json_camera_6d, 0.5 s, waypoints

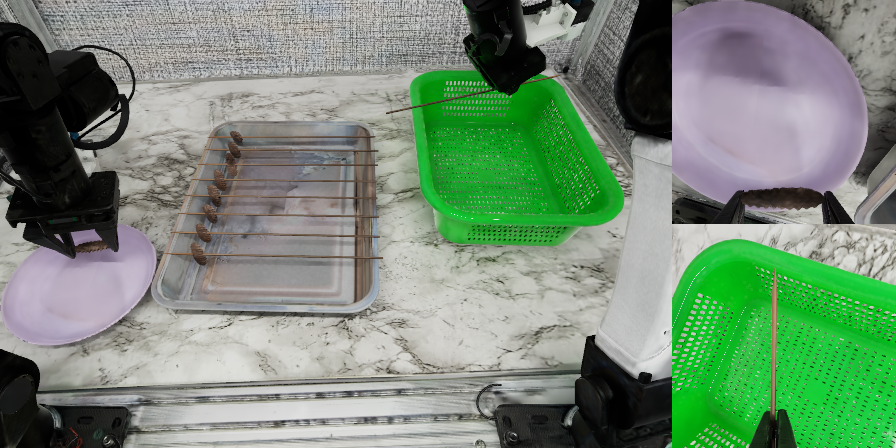R 261 -208 628, 46 29 84, 33 82 -46, 1. L -310 27 530, -8 69 72, 96 -14 25, 45. Camera 500, -2 -66 -75
{"right": {"position": [0.261, -0.208, 0.628], "rotation": [0.822, -0.492, -0.287, 0.330, 0.822, -0.464], "gripper": 0.001}, "left": {"position": [-0.310, 0.027, 0.530], "rotation": [-0.272, -0.709, 0.650, 0.959, -0.140, 0.247], "gripper": 0.045}}

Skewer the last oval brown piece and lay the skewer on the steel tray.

{"right": {"position": [0.163, -0.183, 0.583], "rotation": [0.461, -0.885, 0.062, 0.860, 0.428, -0.279], "gripper": 0.000}, "left": {"position": [-0.305, -0.013, 0.536], "rotation": [0.370, -0.686, 0.626, 0.890, 0.455, -0.028], "gripper": 0.044}}
